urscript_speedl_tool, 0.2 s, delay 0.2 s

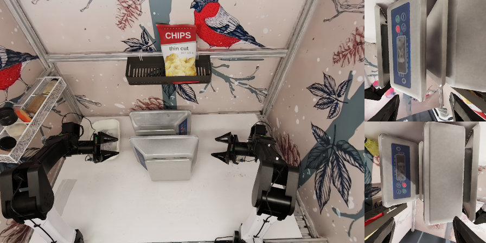R 142 718 494, -90 32 31, -30 9 -95, 75. L -299 705 492, 91 32 26, -25 -9 96, 64. Camera 900, -1 74 67, 100 1 0

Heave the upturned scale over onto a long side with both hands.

speedl(in_tool([0.002, 0.002, 0.000, 0.00, 0.00, 0.00]), a=5) # right
rq_move(42) # right
speedl(in_tool([-0.003, 0.001, 0.002, 0.00, 0.00, 0.00]), a=5) # left
rq_move(70) # left
